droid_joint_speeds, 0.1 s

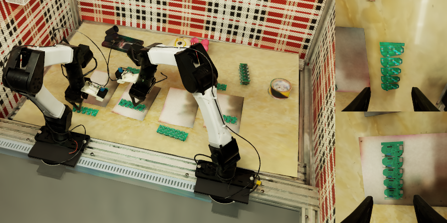R joints 54 122 94 -51 -10 -28, 240 81 56, -4 27 -96, 99 -11 -7, 58. L joints -4 68 37 -58 0 86, 164 295 54, -1 1 -100, -100 -2 1, 58. Camera -705 -290 1068, 66 18 -73, 26 -97 0

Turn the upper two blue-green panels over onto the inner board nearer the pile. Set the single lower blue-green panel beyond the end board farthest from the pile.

[-0.01, -0.38, -0.50, -0.05, 0.11, -0.04, 0.34, 0.00, 0.00, 0.00, 0.00, 0.00, 0.00, 0.34]
